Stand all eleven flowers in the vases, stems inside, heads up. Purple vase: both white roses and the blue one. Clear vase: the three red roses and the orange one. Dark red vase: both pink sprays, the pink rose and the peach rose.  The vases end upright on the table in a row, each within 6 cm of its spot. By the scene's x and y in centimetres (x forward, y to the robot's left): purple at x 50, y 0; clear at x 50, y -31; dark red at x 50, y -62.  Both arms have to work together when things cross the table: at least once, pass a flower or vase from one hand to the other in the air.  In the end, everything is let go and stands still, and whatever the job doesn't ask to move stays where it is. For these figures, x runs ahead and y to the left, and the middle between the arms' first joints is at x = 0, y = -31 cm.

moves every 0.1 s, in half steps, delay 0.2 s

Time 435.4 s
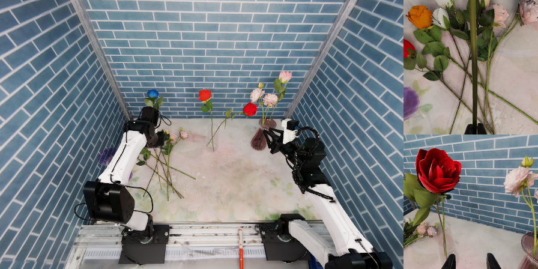C550 R570632368453504588588509546028 L443664373492589544599503513004

R456480443503480493500 L457434491536486514498
R446472433505474494500 L447424480539486514498
R459474448504482495500 L458434488534488513498
R462472449504482495500 L450430488535488515498
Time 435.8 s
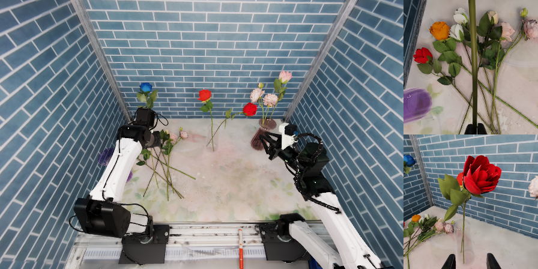C550 R562629359443503582582507556028 L440656370485583554598506517004

R461470444505482494500 L445432487535486515498
R454468437505478494500 L435424480537486518498
R467476450505486494500 L447430483535488515498
R478480462505490497500 L450426484536488517498
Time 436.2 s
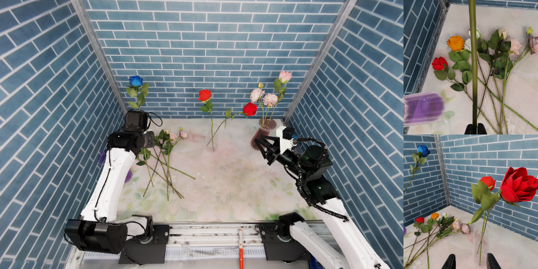C550 R553624349432501573573505568028 L432646365477573564597509523004

R486484469504494495500 L449426482536488517498
R486480469505494497500 L441420478539486517498
R490480475505498497500 L451428483535490515498
R500482486505502497500 L454424483536490517498
